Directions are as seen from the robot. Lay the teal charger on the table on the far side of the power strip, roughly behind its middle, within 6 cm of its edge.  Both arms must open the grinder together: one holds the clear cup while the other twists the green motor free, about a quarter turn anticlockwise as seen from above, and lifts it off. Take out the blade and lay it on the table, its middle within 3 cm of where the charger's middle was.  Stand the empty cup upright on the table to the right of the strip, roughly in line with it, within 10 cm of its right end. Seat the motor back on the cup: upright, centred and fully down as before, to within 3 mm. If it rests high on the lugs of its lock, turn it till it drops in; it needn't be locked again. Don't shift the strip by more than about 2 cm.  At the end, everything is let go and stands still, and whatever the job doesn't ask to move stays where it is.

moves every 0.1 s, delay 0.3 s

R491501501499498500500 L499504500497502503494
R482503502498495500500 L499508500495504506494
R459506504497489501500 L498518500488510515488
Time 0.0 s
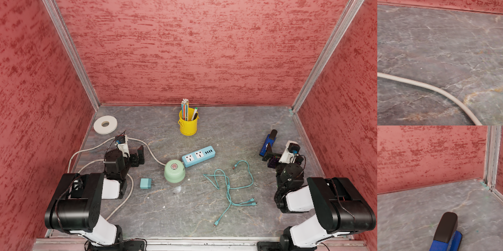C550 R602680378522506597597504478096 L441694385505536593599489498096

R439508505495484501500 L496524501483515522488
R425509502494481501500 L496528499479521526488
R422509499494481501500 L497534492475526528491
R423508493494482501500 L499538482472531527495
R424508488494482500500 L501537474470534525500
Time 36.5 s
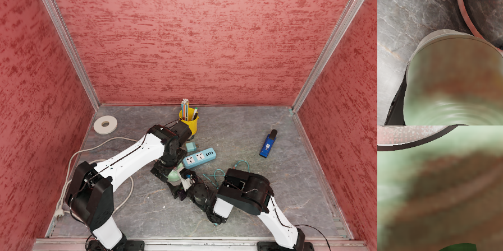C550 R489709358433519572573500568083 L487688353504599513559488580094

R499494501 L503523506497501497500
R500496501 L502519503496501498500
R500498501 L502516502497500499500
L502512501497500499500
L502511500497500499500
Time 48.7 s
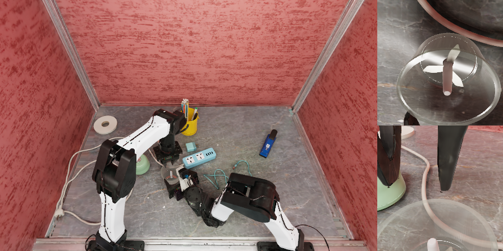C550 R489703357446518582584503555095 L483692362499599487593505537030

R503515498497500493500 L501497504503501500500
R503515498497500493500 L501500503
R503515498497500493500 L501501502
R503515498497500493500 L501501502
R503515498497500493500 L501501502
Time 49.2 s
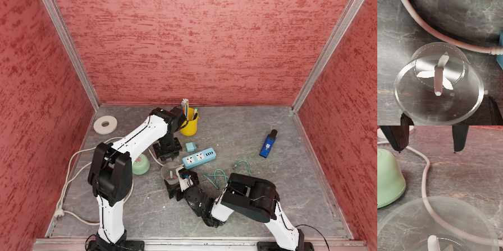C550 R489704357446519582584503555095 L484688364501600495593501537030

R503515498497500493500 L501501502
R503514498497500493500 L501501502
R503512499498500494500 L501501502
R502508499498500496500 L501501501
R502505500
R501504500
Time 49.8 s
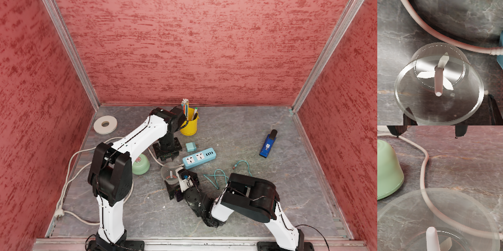C550 R490706357447523581584500555095 L484688364501600495593501537030

R501503500
R501502500
hold
hold
R499503500500500500500
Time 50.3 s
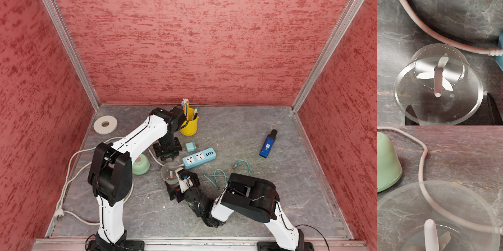C550 R490707357447524581584499555095 L484688364501600496593501537030

R498504501501500500500
R495506502503500501500
R492510503504500502500
R492514506504500501500
R494518507
R495515508
R495512510
R497513508
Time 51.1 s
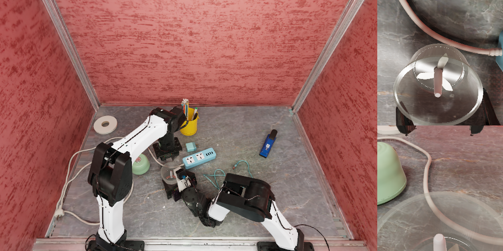C550 R487707358446519582584501555095 L484688364501600496593501537030

R500515507500499496500
R502517505500499496500
R503518503499499496500
R502518502499499495500
R503517501499499495500
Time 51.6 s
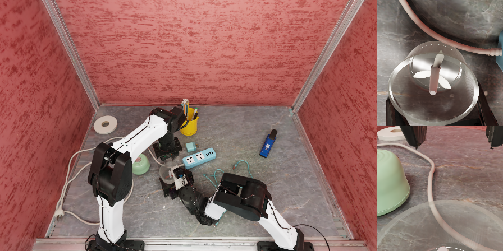C550 R484706360446517583584502554095 L484688364501600496593501537030

R503517501499499495494
R503517501499499495494
R503518501499499495488
R503517501499499495488
R503517501499499496488
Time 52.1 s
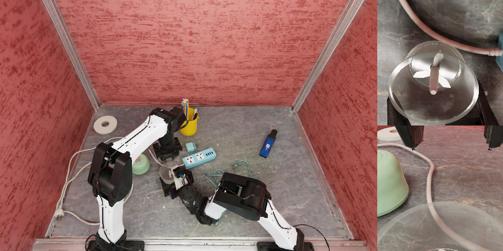C550 R484706360446517583584502554091 L484688364501600495593501537030

R503517501499499495494
R503517501499499495494
R503516501499499495494
R503515501499499495504
R503515501499499495500
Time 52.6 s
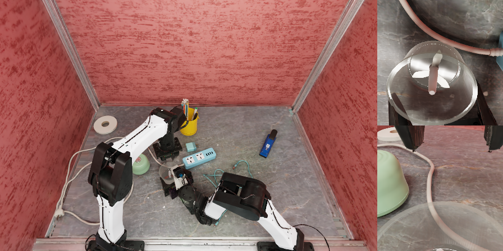C550 R484706360446516583584502554090 L484688364501600495593501537030

R503515501499499495500
R503515501499499495500
R503515501499499495500
R503515501499499496500
R503515500499499496500
R504515499499500495500
R504515499498500495500
R504515499498500495500
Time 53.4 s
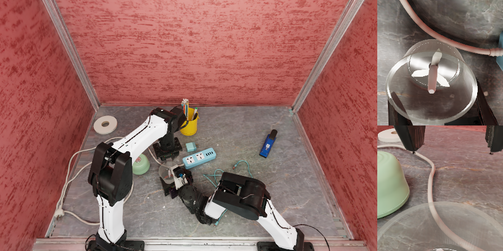C550 R484706361445515582583502555090 L484688364501600495593501537030

R504515499498500495500
R504515499498500495500
R504515499498500495500
R504515499498500495500
R504515499498500495500
R504514499497500495500
R504514499497500495500
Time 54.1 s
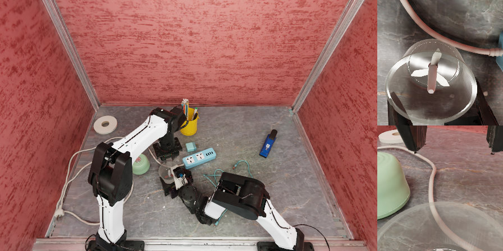C550 R484706361445514582583502556090 L484688364501600495593501537030

R504514499497500495500
R504507499497500495500 L500505499499500499500
R505500500497501495500 L499510498497500498500
R505500500497501495500 L497524493493500497500
R504500499497501495500 L495537487489500496500
R504500499498501496500 L495545485488500496500
R504500499498501496500 L498543488491500496500
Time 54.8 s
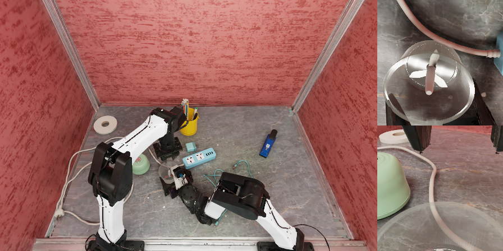C550 R483706361445516582583501556090 L484689365502600496593500537030

R504500499498501497500 L502536492495501495500
R504500499498501497500 L504530494498501496500
R504500499498501497500 L504523496499500496500
R504501499498501497500 L503519496
R504501499498501497500 L503514496
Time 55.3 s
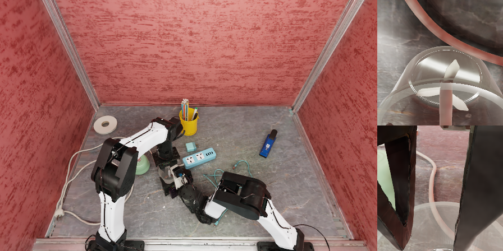C550 R484706361445516582583501556090 L482704361503599485593503536030

R504500499498501497500 L501511495
R504500499498501497500 L501508494
R504500499498501497500 L500507492
R504500499498501497500 L500506492497500499494
R504500499498501497500 L499506491497500499494
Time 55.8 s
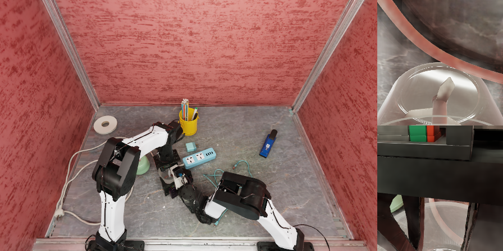C550 R484706361445516582583501556090 L483708362505599487593500537030

R504501499499501497500 L499505491497500499488
R504501499 L499505491496500500488
R504501499 L500504492497500499489
R504501499 L500504492497500499492
R504501499 L500504492497500499493
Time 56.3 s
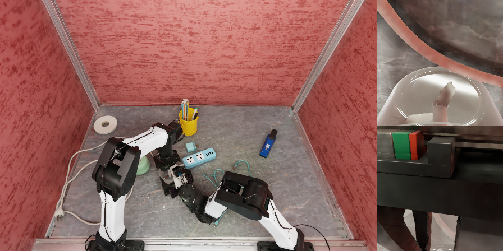C550 R484706361445518582583500556090 L483709361505599487593500537015

R503501499 L499504492496500499495
R503501499 L499504492496500500495
R503501499 L499504492497500500495
R503501499 L498504492497500500504
R503501499 L498504492497500500500
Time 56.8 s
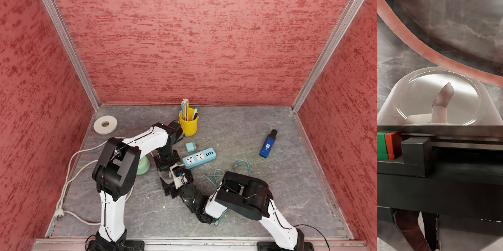C550 R484706361445519582583500556090 L483709361506599487593500537008

R503501500 L498504492497500500500
R503501500 L498504492497500500500
R502501500 L498504492497500500500
R502501500 L498504492497500500500
R502501500 L498503493497500501500
R502501500 L498503493497500501500
R502501500 L498503493497500501500
R502501500 L497503493497500501500
R502501500 L497503493497500501500
R502501500 L498503493497500501500
R502501500 L498503493497500501500
L497503493497500501500
L497503493497500501500
L497503493497500501500
L497503493497500501500
L497503493497500501500
L497503493497500501500
L498498498499500501500
L500492502501500500500
L500482502
L500472501
L500458501
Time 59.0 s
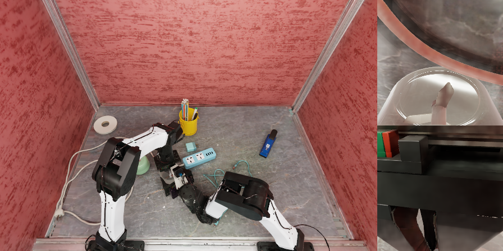C550 R484706360445519582583500556090 L483709361507599487593499537008

L500448500
L500435499
L499427498
L491432493501506499500
L482443487500513500500
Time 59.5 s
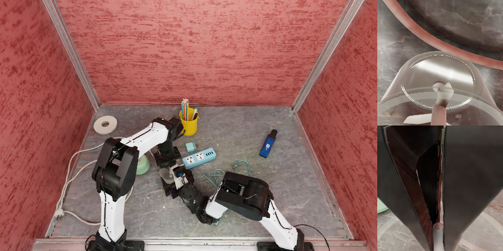C550 R485706361446518582584499555090 L484700362506599486593500537008

L467463479499526501500
L457477477500536501500
L452486477502544500500
L451491478502548500500
L458497484503549500500
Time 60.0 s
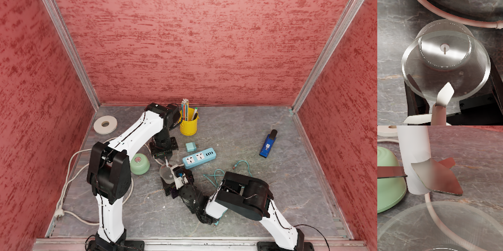C550 R485706361446518582584499555090 L478684359505599484598498519008

L463503488504549499500
L473513493505536499500
L480521499506523498500
L489529507508513498500
L495535512509507498500
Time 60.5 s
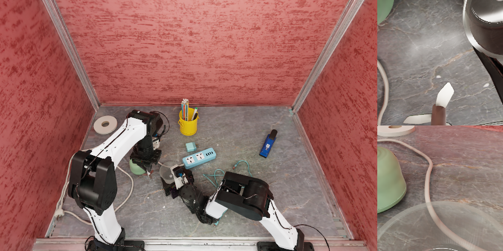C550 R485706361446518582584499555090 L461687349496598479595497468008

L499535515509504498500
L501535517509502498500
L502528518508501499500
L501523517507500499500
L501515516507500499500
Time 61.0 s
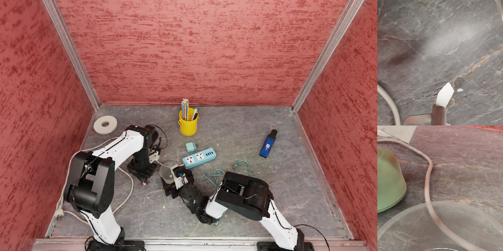C550 R485706361446518582584499555090 L458702347495598480591496458008

L501511513506500499500
L500507511505500500500
L500505510504500500500
L499502509504500500500
L499502509504500500500
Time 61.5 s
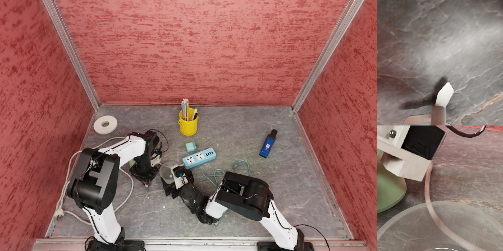C550 R485706361446518582584499555090 L459710349496598483590496457008

L499502509504500500500
L499502509504500500500
L499502509504500500500
L499502508503500500500
L499502507503500500500
L499502507503500500500
R502495500 L499501505502500500524
R504490500 L500499502501500500524
R510474501 L500498501500500500515
R514459501 L499497500
R515444502 L499492501
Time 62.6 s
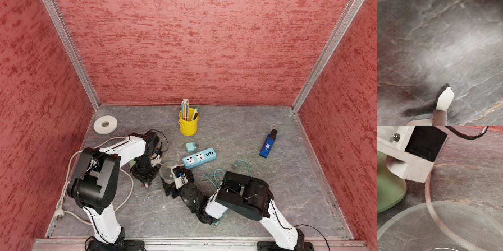C550 R485706361446519582583499555090 L459711349496599484590496457030

R510429502503499507500 L499486500
R510422505505498511500 L499470501
R513423507505497512500 L500455502
R528442517505494512500 L495451508505505495540
R539458525505491511500 L489454509509510491540
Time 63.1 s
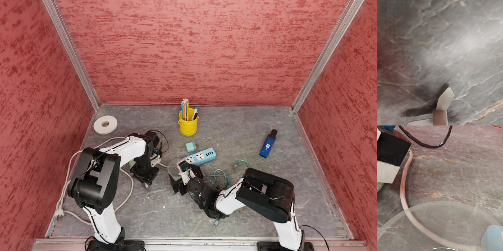C550 R495696362450528582584493554090 L459710349496598482590496457031

R547469531505488511500 L481465511513517486540
R544468532507484512500 L480474517516523482525
R538459531510481515500 L481481520518528479515
R534452530513479516500 L484485524520531477500
R532449530516478516500 L486484527523533476500
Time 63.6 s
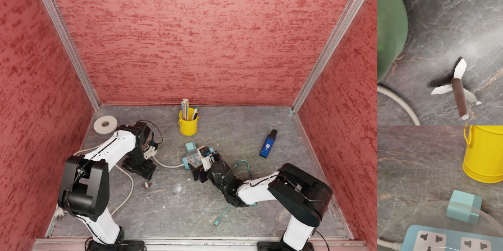C550 R521695374451537579584495554090 L452697353504600493585493449092

R532449530517477514500 L488482528525534475500
R531455530518477512500 L489481528526534475500
R530461533518477510500 L490481529526535475500
R515473525518479508500 L492481531525533476500
R503483517518482506500 L493479529525531476500
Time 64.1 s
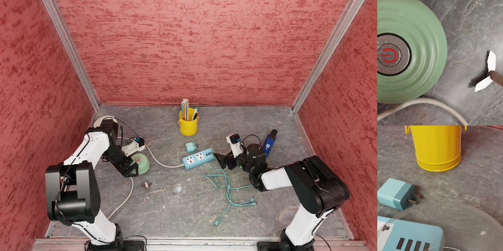C550 R547695387440534572578506562090 L441696360530595507563485424094

R490494508517486504500 L497478521521527479500
R484498506518488503500 L500478515518523481500
R486494509520492503500 L504480509514517485500
R488493511520494503500 L506481506511512487500
R490496510516496503500 L507483503507508490500
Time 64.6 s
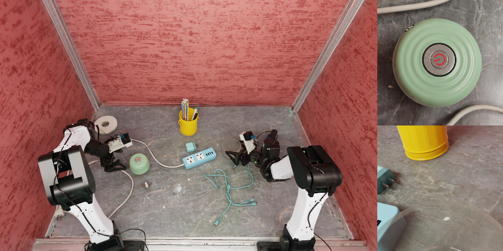C550 R555705391429532563569512571090 L433694370555583513532493406094

R491500508512497502500 L507484503505504492500
R492502505508498502500 L506485503504502494500
R493505504505499501500 L505486503503501495500
R494505504503499501500 L505487503502500495500
R495506504 L505487503502500495500
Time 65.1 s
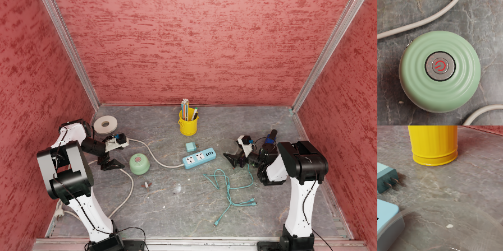C550 R553706393425521563565502576090 L434693371561578512522498402094

R496506504 L505487503502499495500
R495505503 L505487503502499495500
R495506502 L505487503502499495500
R495505502 L505487503502499495500
R496506502 L504487503502499495500
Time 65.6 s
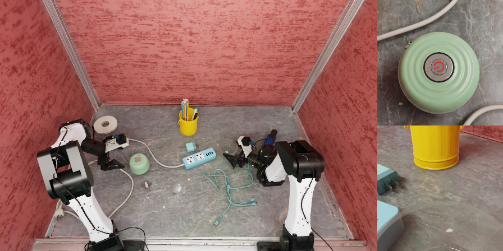C550 R553706393425518563564500577090 L434693371562578512521499402094

R496506502 L503488503502499496500
R495506502 L502490502501500497500
R495506502 L502493501
R495505502 L501493502
R496505502 L501495501
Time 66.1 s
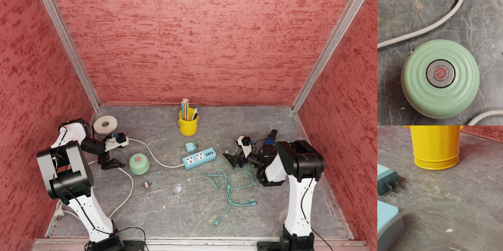C550 R553706393425518563564500577090 L435691371564576513521499402094

R496505502 L501496501
R496506502 L501496501
R495506502 L501496501
R495506502 L501496501
R495505502 L501496501
R496505502 L501496501
R496506502 L501497501
R495506502
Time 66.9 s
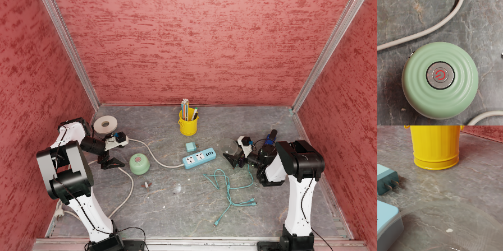C550 R553706393425518563564500577090 L435690371564576513521499402094

R495505502
R495505502
R496503502 L503503501
R496500502 L507506502501501500500
R496500502 L516516504501503500500
R495500502 L524526505500504500500
R495499502 L529533505500505500500
R495499503 L528537507500504500500
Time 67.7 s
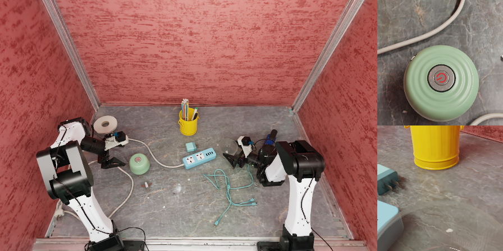C550 R553706393425518563564500577090 L436691372565575514521500402094

R496499503 L520536508
R496499503 L514533509
R495499503 L510529508
R495499503 L508526507
R495499503 L507521505
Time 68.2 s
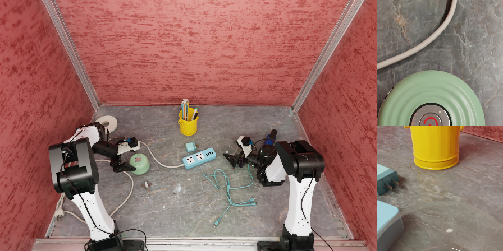C550 R553706393425518563564500577090 L446702372566575507514498401094

R495499503 L506517504
R496499503 L505513503
R496499503 L505510502
R495499503 L504508500
R495499502 L504507499
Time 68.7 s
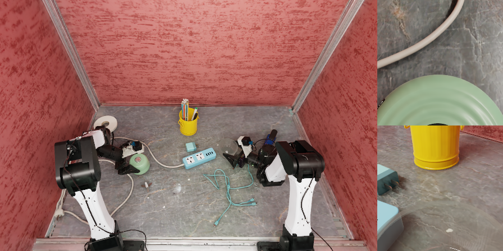C550 R553706393425518563564500577090 L447709374566575509515499401094

R495499503 L504507499
R495499503 L504507498
R495499503 L504507498499500500494
R496499503 L504507498499500500494
R496499503 L504506498499500500488
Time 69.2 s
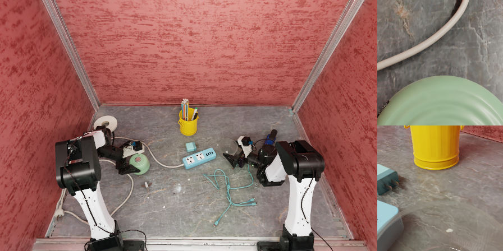C550 R553706393425518563564500577090 L447709374565575510515501401094

R495499503 L504506498499500500488
R495499503 L504506498499500500488
R495499503 L504506498499500500494
R495499503 L504506498499500500494
R495499503 L503506498499500500494
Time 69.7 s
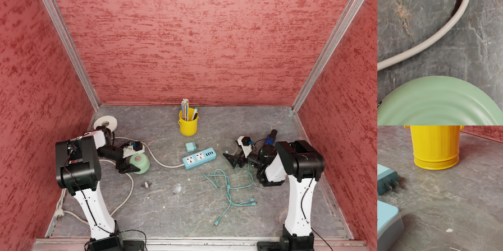C550 R553706393425518563564500577090 L448709374565575510515500401085

R496499503 L503506498499500500504
R496499503 L502506498
R495499503 L502506497
R495499503 L502506497
R495499503 L502506497
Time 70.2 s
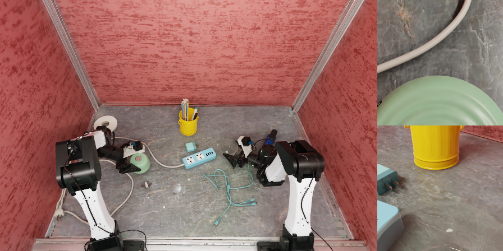C550 R553706393425518563564500577090 L448709375566574511516500401085

R495499503 L501506497
R495499503 L501506497
R498498501500500500514 L501496499500500501500
R500497500500500500507 L500485502501500500500
R499497500500500500505 L500467501
R498486504506500501500 L500448501
R498478506510499501500 L501432503
R500476505510499501500 L504422502503500501500
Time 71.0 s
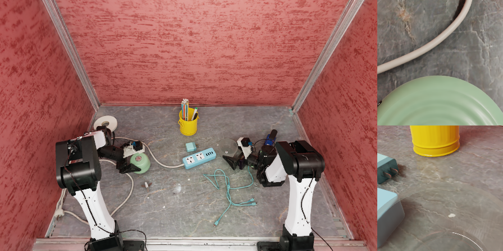C550 R554711392426525562565507575095 L448709374567574510516499401085

R504472501510499501500 L522430501502496501500
R508468498510499501500 L539443499500492500500
R513460492511499501500 L560461500499487499500
R515450490513497501500 L571473506499483500500
R519444484514497500500 L574480515501479500500
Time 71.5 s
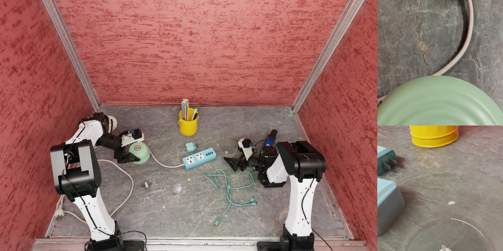C550 R556712390427527562566509574095 L454688377566574512516501401085

R522443481513497499500 L573481525504476501500
R527447472509497496500 L571478532506474500500
R530451466506497494500 L571475536508472500500
R527458467505497494500 L572472538510472499500
R522468468503496494500 L574471541510472498500
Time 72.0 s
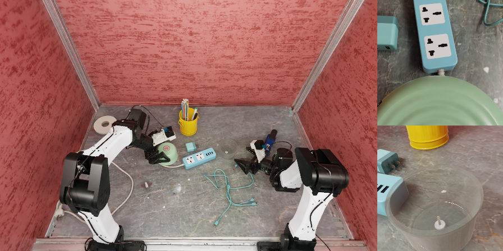C550 R568701381430528565570508571095 L488687373562577513528493404085

R511481476501495496500 L576471545511471497500
R504486482501494497500 L576471545511471497500
R498486492504494499500 L576470543511471497500
R496483499507495499500 L576468542511472496500
R496478506510495499500 L562473542510475496500
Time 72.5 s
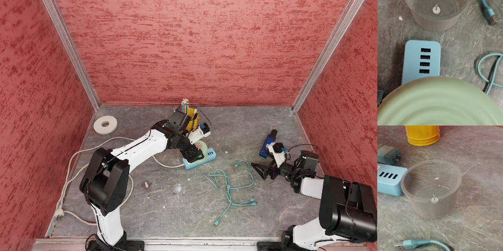C550 R580692369434535566572507569095 L521686377554580526548495413085

R497476508512496498500 L547480540509478497500
R497474510513496498500 L527487538507483498500
R498473511514496498500 L514490539507486498500
R498473512514496498500 L507488534508490498500
R498473512514496498500 L506485531509492497500
